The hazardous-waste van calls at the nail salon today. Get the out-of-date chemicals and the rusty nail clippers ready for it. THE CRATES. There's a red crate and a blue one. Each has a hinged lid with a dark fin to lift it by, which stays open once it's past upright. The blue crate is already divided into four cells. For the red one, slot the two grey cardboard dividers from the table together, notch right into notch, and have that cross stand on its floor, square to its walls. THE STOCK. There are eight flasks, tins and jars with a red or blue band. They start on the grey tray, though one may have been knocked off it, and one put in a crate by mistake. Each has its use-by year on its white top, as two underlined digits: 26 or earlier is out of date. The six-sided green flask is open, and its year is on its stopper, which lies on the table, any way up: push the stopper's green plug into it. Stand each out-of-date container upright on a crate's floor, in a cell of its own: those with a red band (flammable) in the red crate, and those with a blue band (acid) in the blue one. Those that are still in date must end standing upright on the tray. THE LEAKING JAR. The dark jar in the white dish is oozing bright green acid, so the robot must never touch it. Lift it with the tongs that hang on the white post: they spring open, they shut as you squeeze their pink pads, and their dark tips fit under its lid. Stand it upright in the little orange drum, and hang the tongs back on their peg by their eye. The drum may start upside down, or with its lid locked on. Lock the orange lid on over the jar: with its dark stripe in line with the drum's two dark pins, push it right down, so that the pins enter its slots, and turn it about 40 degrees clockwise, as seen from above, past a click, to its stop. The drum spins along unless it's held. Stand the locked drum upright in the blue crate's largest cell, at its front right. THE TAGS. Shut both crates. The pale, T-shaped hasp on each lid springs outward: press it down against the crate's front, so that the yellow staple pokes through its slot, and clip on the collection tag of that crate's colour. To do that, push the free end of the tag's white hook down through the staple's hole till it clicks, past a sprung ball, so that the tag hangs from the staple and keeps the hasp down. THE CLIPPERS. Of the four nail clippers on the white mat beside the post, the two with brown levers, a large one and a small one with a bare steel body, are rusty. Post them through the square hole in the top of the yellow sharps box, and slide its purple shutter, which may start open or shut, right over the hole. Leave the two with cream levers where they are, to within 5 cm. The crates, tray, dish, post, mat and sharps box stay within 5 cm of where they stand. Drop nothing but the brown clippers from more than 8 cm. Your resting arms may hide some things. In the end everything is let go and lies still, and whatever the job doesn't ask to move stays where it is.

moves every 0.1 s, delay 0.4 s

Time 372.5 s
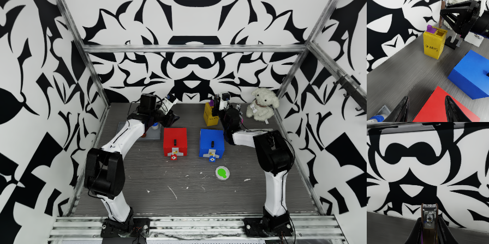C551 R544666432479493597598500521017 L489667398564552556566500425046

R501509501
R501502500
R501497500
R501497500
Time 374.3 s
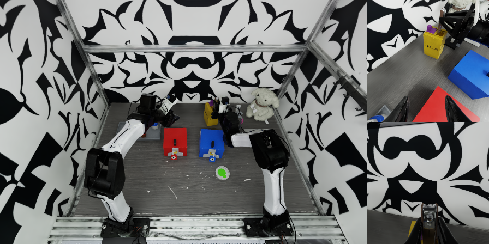C551 R544672432479492597598501521017 L489667398564552556566500425046

R500509499
R500506499
R500504498
R500504498
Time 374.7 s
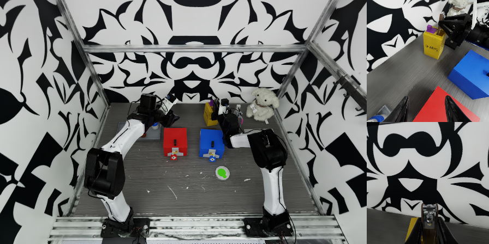C551 R544675432479491597598501521017 L489667398564552556566500425046

R500505499
R499503499
R499502500
hold
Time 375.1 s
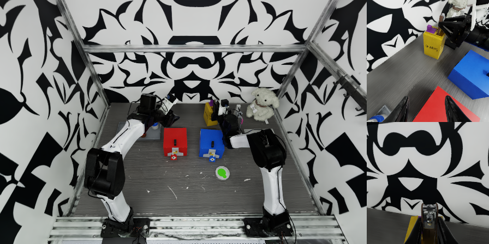C551 R544676432479491597598501522017 L489667398564552556566500425046

hold
R500501500500500500516
R500501500500500500516
R499501500500500500511
R499502500
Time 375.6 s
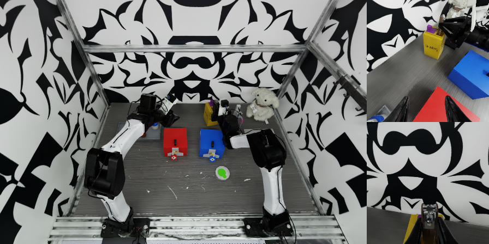C551 R544676432479491597598501522017 L489667398564552556566500425046

R499503500
R499503500
R499503500
R500502500
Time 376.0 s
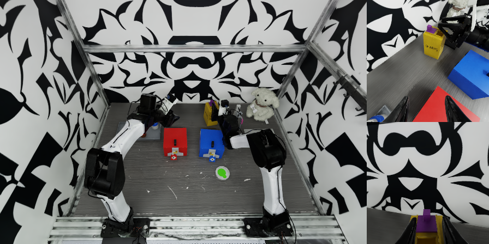C551 R544676432479490597598501522032 L489667398564552556566500425046

R504491485496501499495
R508479469492502498495
R512473462486504496495
R514457465485506497500
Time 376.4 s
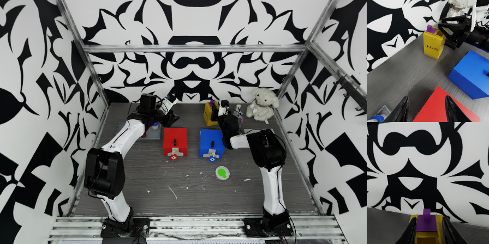C551 R544676432479490597598501522032 L489667398564552556566500425046

R514460468483508496500
R516483467476508494500
R525506466471508493500
R533515465470508494500
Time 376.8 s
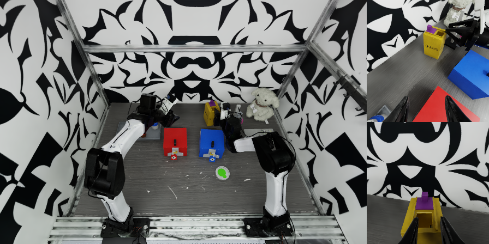C551 R547676424480503598598499520027 L489667398564552556566500425046

R533514469474508495500
R538510469478507496500
R543507470480507497500
R546503468482507498500
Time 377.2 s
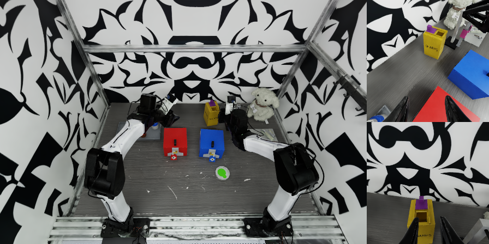C551 R551665415485519597599498515026 L489667398564552556566500425046

R533499474487504499500
R529498473487503500500
R530500471486502500500
R537498468485503500500
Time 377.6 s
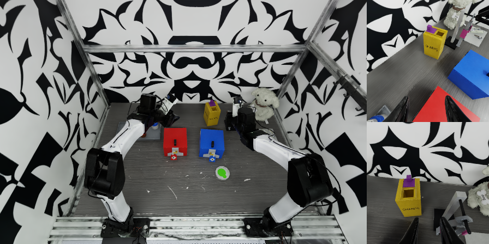C551 R562668407493539592599496509026 L489667398564552556566500425046

R529491474490502500500
R528492476490502500500
R529495478489501500500
R537497478487502500500
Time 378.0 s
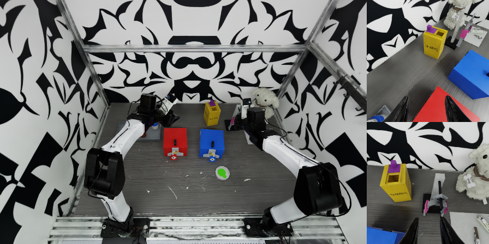C551 R573670400498552585600495505026 L489667398564552556566500425046

R528492481491501500500
R524497485492500500500
R523504489491499500500
R528511491489500500500
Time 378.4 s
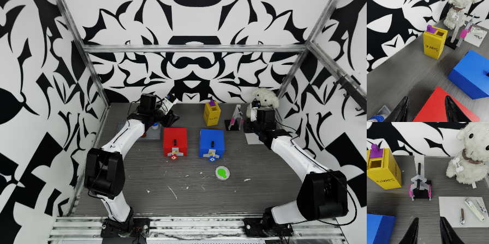C551 R584672394502563578600496501026 L489667398564552556566500425046

R524508495491501500500
R522514495490500501500
R522516496489500501500
R530519497489501501500
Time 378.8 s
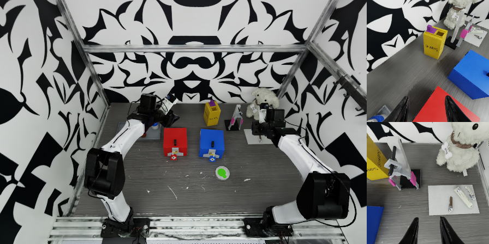C551 R594676391505571571600496498026 L489667398564552556566500425046

R523513497491501501500
R521514497490500501500
R521515499489500501500
R526518501487502501500
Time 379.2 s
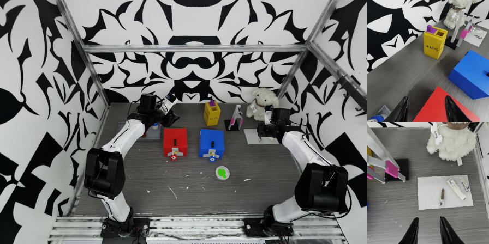C551 R603683390506578562600496495026 L489667398564552556566500425046

R524525504482504503500
R517526506479504504500
R508516504483503503500
R502513501482504503500
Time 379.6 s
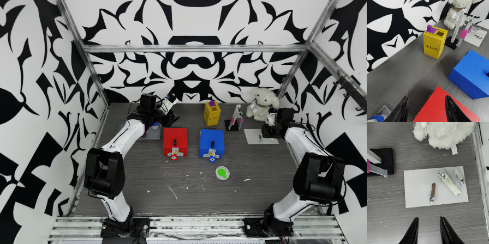C551 R611691390507585553600496492026 L489667398564552556566500425046

R499510499482505503500
R499509503482506503500
R498508496485505503500
R494508491486504503500
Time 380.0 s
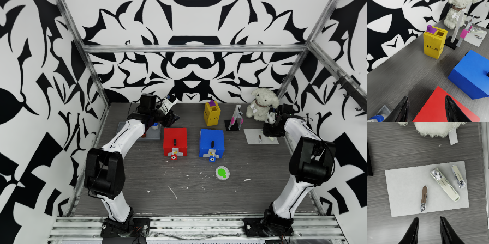C551 R616700395506592538599498490026 L489667398564552556566500425046

R494504490487504503500
R495502495488504502500
R495503496489503502500
R495503494488503502500
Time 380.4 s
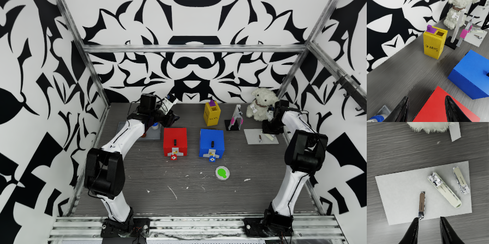C551 R618704399505597526599499486026 L489667398564552556566500425046

R495503493488503502500
R496502493489503501500
R496501490490503501500
R496498488492502501500
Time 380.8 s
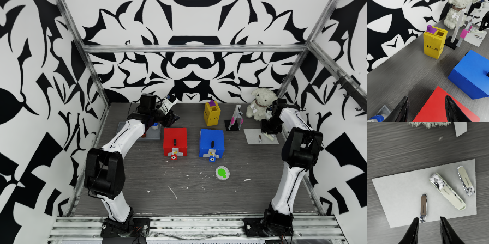C551 R617707401503598518599500483026 L489667398564552556566500425046

R496496488494502500500
R496495490495501500500
R497494491495501500500
R497494491496501500500
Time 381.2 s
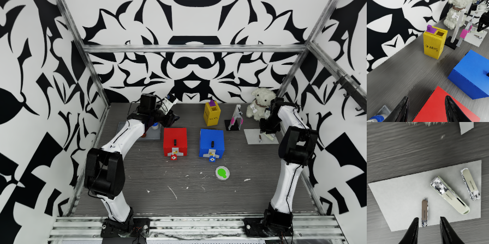C551 R617709403502599512598500482026 L489667398564552556566500425046

R497496493496501500500
R498499493497500500500
R499498496
hold
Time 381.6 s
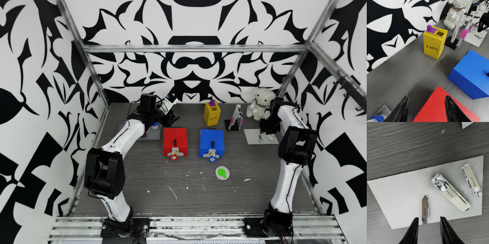C551 R616708402502599510598500481026 L489667398564552556566500425046

hold
hold
R501499502
R501499502
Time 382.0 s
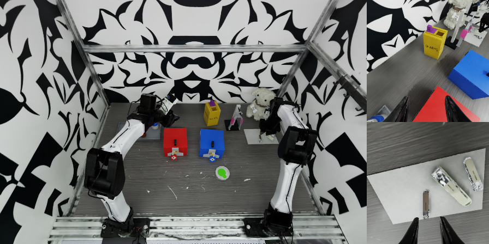C551 R616708400502600507598499480026 L489667398564552556566500425046

R501499502
R501499502
R500499502
R501499502
R501499502
R499507503
R498515505
R497520505
R496524502
R495527499497501501500
R495526498497501501500
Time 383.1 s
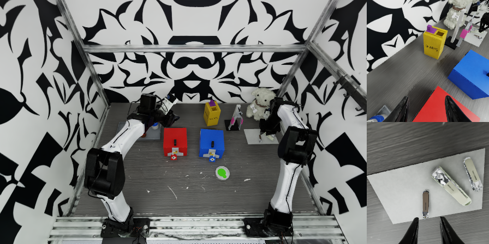C551 R616708400502600508598499480026 L489667398564552556566500425046

R496521497497501501500
R497519497497501501500
R497519497497501501500
R497521496497501501500
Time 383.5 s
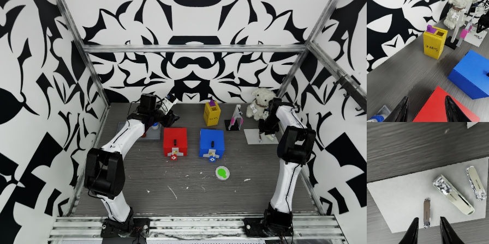C551 R616711402503599510598499481026 L489667398564552556566500425046

R497521495497501501500
R497519494497501501500
R497516495497501501500
R497514495497501501500
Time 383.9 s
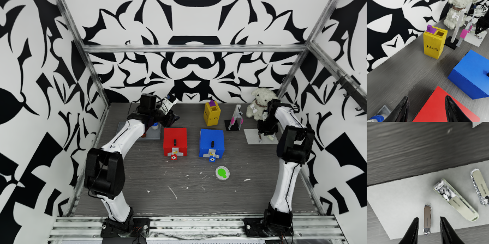C551 R616713403503599510598499481026 L489667398564552556566500425046

R497513495497501501500
R497513494496501501500
R497513494496501501500
R497512494497501501500
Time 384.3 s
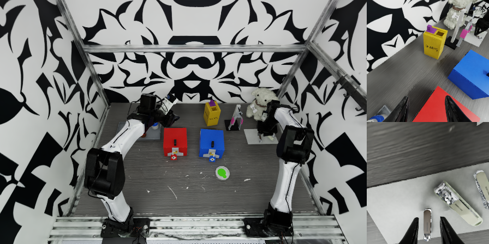C551 R616715403503599510598499481026 L489667398564552556566500425046

R497508495
R498503498
hold
hold
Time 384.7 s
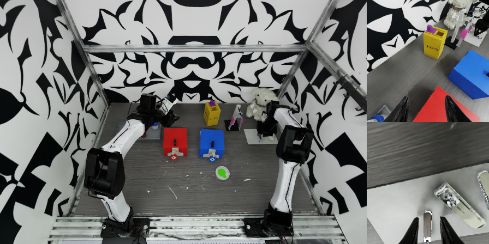C551 R615717403502600509598499480026 L489667398564552556566500425046

R499500499500500500495
R499500499500500500495
R500501499500500500491
R501501499500500500491
R501501499499500500491
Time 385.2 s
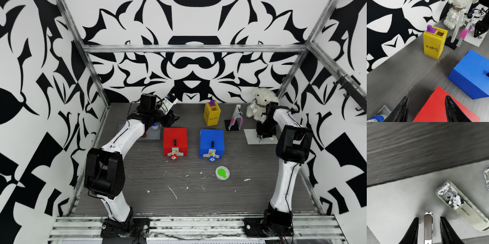C551 R615718402502600508598499480025 L489667398564552556566500425046

R501501498499500500493
R501501498499500500495
R501501498499500500495
R501500498499500500495
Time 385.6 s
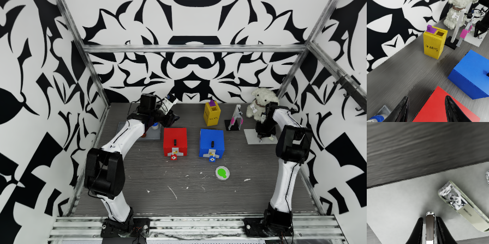C551 R615718402502600508598500480014 L489667398564552556566500425046

R501501498499500500495
R500501498499500500506
R500500498
hold
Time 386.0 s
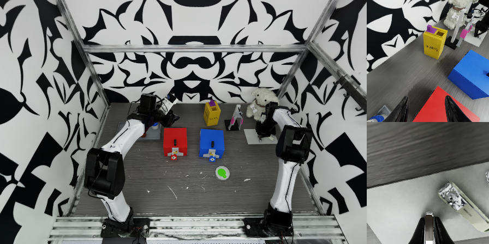C551 R615718402502600508598500480011 L489667398564552556566500425046

R500500498
hold
hold
hold
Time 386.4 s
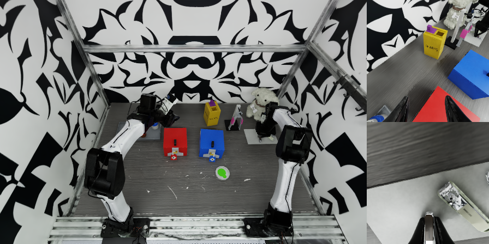C551 R615718402502600508598500480011 L489667398564552556566500425046

R501486495
R501471492
R501457489
R500458492
R502447492505499499500
R504439490508499498500
R506432485508499498500
R506444488507500499500
R504449486507499499500
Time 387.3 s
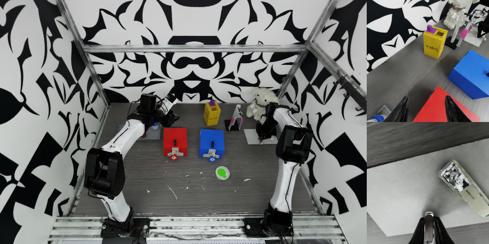C551 R614716397501600500598499480011 L489667398564552556566500425046

R502452483507499499500
R500447479507498499500
R501451487508499499500
R493449495513498499500
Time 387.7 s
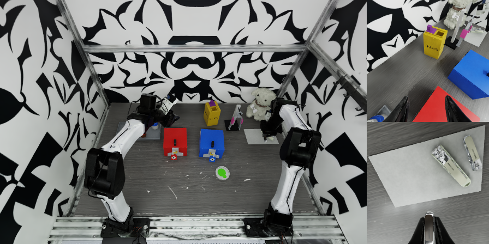C551 R614703393501600503598499479011 L489667398564552556566500425046

R484451501517497500500
R479452503519496500500
R472448513525495500500
R466448522529494501500
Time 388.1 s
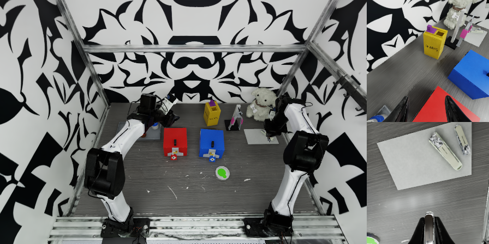C551 R614693387502600505598499480011 L489667398564552556566500425046

R469455524527495501500
R469455527528496502500
R469453529530496502500
R472455526528497502500
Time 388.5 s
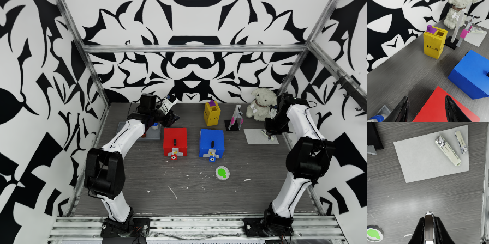C551 R609685385503599514599500483011 L489667398564552556566500425046

R469449527530496502500
R467445529532496503500
R471448527530497503500
R469445527531496503500
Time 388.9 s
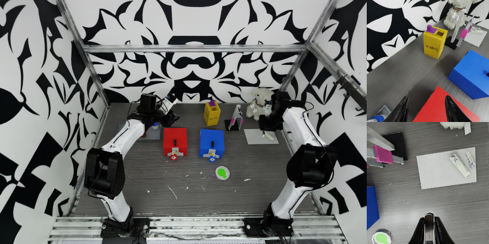C551 R600679388501595531599502489011 L489667398564552556566500425046

R468442528532496503500
R472445525530497503500
R469441526532497503500
R470437526533497503500
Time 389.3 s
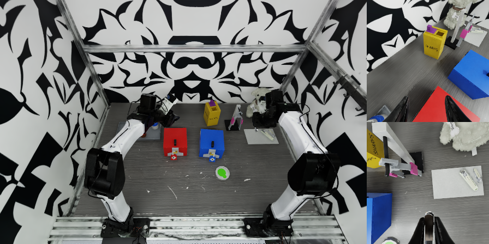C551 R590672392499588547600504494011 L489667398564552556566500425046

R473439524531498502500
R471435524533497503500
R471432524534497503500
R474435521532498504500
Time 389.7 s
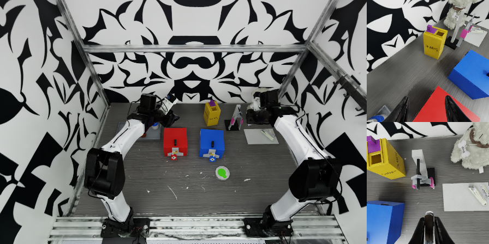C551 R581667396495579561600506500011 L489667398564552556566500425046

R471431521534497504500
R470428520535497505500
R474429517533498505500
R472425517534497505500
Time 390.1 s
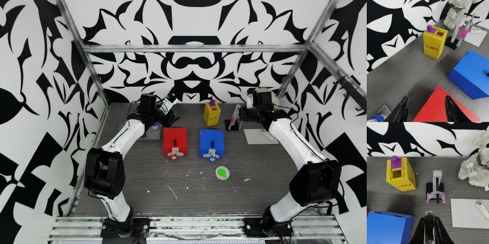C551 R571661401492568573600505506011 L489667398564552556566500425046

R471422517536497505500
R479431513531498505500
R483438510527498504500
R481441514528498504500
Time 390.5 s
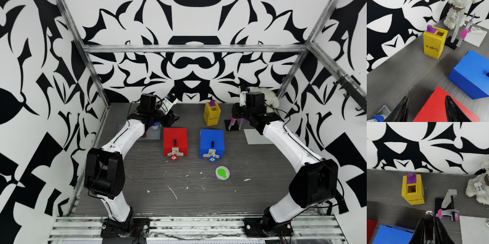C551 R562655406488554583599504512011 L489667398564552556566500425046

R472441519532497504500
R472447518529496504500
R477461520525497503500
R486470521523498503500
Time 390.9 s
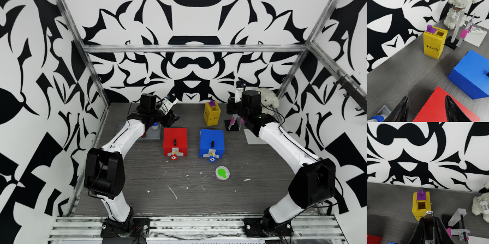C551 R555646409484539591599504515011 L489667398564552556566500425046

R491477522520499504500
R494485522517499504500
R496486521516500504500
R496486520515499504500
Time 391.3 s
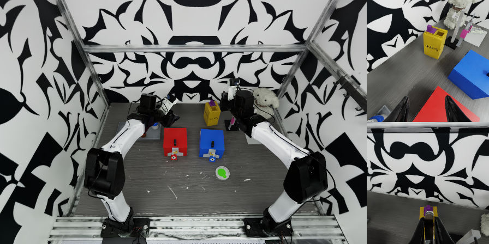C551 R547643415480525595598501520011 L489667398564552556566500425046

R497486520515499504500
R498487521515499504500
R500488519515499504500
R500488518515499504500
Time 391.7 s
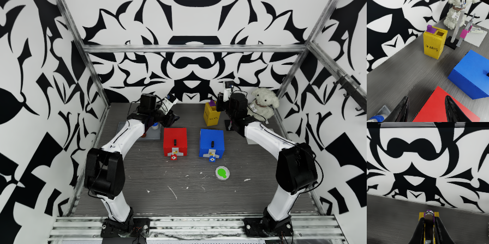C551 R545651422480522596598500520011 L489667398564552556566500425046

R500485513514499504500
R499483509514499504500
R499482505514498504500
R500480504514498504500
